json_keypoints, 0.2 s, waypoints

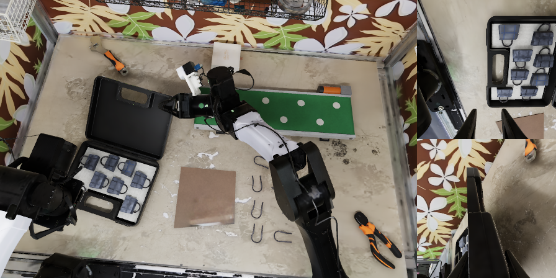R 455 136 107, 6 95 -29, 50 -28 -82, 40. L 154 300 177, 5 9 -99, 98 -22 3, 30. Camera 62 -3 875, 37 2 -93, 8 -100 1
{"right": {"points": [448.7, 21.6, 142.7, 440.4, 144.5, 131.9, 470.3, 127.6, 82.8]}, "left": {"points": [148.0, 289.8, 296.7, 178.0, 295.0, 178.0, 129.5, 305.9, 176.6]}}

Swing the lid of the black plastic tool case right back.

{"right": {"points": [452.9, 18.9, 136.4, 441.0, 141.7, 128.1, 468.7, 126.5, 77.4]}, "left": {"points": [147.6, 289.6, 296.6, 178.0, 294.8, 177.9, 129.1, 305.8, 176.5]}}
